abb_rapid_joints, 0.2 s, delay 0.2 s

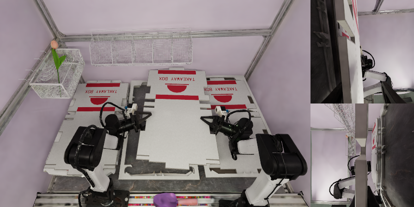R joints 4 105 34 76 -65 94, 360 -132 168, 37 93 3, 1 3 -100, 8. L joints -3 100 29 77 63 -92, 343 137 177, 40 -91 4, -6 2 100, 61. Camera -93 46 876, 60 8 -79, 9 -100 -3
T_ROB_R: MoveAbsJ [3.9,104.9,33.9,76.0,-65.1,94.4], vmax, fine, tool0;
T_ROB_R: g_MoveTo 7.6;
T_ROB_L: MoveAbsJ [-2.8,100.0,28.7,76.9,63.2,-91.8], vmax, fine, tool0;
T_ROB_L: g_MoveTo 60.6;

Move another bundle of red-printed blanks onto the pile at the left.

T_ROB_R: MoveAbsJ [3.9,104.8,34.2,78.2,-66.9,95.6], vmax, fine, tool0;
T_ROB_R: g_MoveTo 0.0;
T_ROB_L: MoveAbsJ [-2.8,100.4,28.6,77.4,63.1,-92.3], vmax, fine, tool0;
T_ROB_L: g_MoveTo 60.2;
